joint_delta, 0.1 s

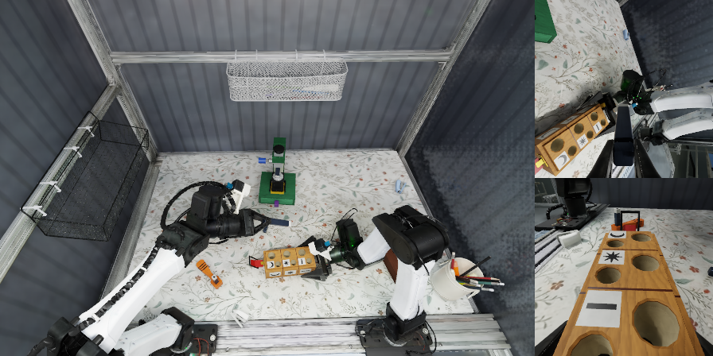R joints 19 112 25 40 -71 -46, 209 -61 31, -11 97 -24, 99 11 0, 92. L joints -30 62 52 -22 35 -40, 237 59 253, 31 -84 -44, -33 -53 78, 17. Camera -122 54 880, 63 -1 -77, -2 -100 -1

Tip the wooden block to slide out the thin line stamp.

R443437523272474350499 L500500500500500500483
